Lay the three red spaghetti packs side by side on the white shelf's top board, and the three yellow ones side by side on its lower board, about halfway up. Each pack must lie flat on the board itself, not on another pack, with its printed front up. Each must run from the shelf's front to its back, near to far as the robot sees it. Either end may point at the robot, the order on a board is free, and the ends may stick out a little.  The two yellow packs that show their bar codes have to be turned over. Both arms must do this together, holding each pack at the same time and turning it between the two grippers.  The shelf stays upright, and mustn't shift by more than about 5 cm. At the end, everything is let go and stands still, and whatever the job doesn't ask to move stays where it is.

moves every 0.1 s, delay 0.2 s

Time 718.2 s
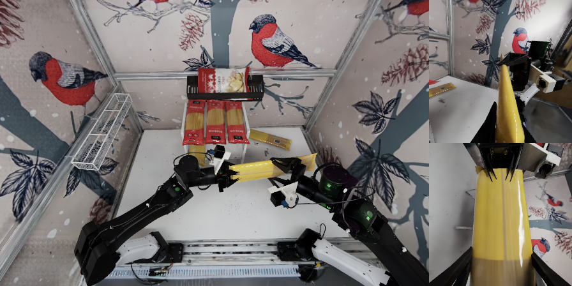C550 R548629332431520570495403523079 L531629326599498511511487401017

R503437502541504511490 L495472499528497504490
R504437500540504511490 L495472499528497504490
R505437498540504511490 L496471498529497504490
R507438497540504511490 L497471498529497504490
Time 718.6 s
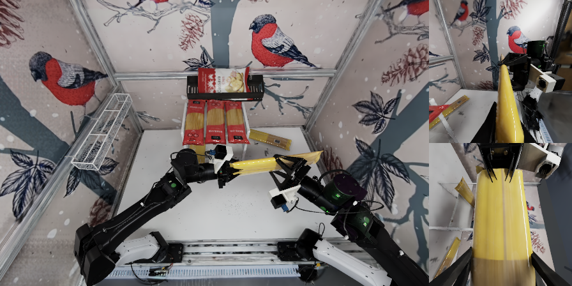C550 R548621332430497571498400495079 L530622326599498512512516402017

R508440495540504511490 L497472498529498504490
R508442494539504510490 L498473498528498504490
R508444493539504510490 L498474498528498504490
R509445492539505510490 L498474497528498504490
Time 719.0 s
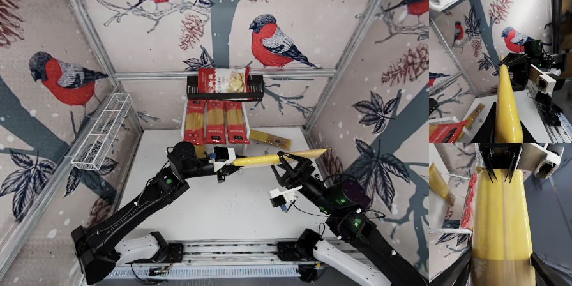C550 R548613331430477568502405470079 L530615326599498512512541409017

R508448492538504510490 L497475497528498504490
R509450492537504510490 L498475497528498504490
R509452492537505510490 L499476497528498504490
R509454491536504510490 L499477497528498504490
